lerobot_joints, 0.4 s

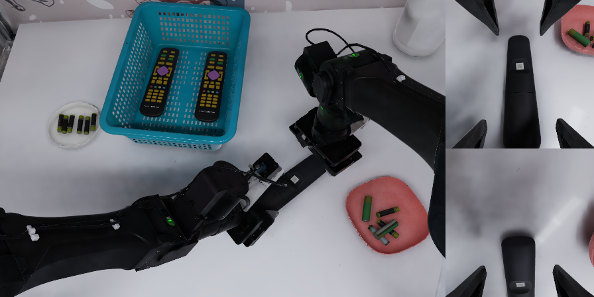R joints 22 117 89 -62 2 74, 356 -167 52, 0 -1 -100, -80 -60 1, 71. L joints -53 100 46 12 -2 -2, 262 -50 60, 46 -59 -67, -78 -62 0, 71. Camera 10 -15 724, 47 4 -88, 3 -100 -3
{"right_j1.pos": 21.8, "right_j2.pos": 116.8, "right_j3.pos": 88.8, "right_j4.pos": -61.6, "right_j5.pos": 1.6, "right_j6.pos": 74.1, "right_grip.pos": 82, "left_j1.pos": -53.3, "left_j2.pos": 99.7, "left_j3.pos": 46.4, "left_j4.pos": 12.2, "left_j5.pos": -1.8, "left_j6.pos": -1.9, "left_grip.pos": 81}

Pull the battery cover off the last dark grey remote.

{"right_j1.pos": 22.1, "right_j2.pos": 117.0, "right_j3.pos": 89.7, "right_j4.pos": -62.5, "right_j5.pos": 0.9, "right_j6.pos": 72.8, "right_grip.pos": 83, "left_j1.pos": -53.1, "left_j2.pos": 101.2, "left_j3.pos": 47.9, "left_j4.pos": 12.7, "left_j5.pos": -1.4, "left_j6.pos": -1.5, "left_grip.pos": 82}
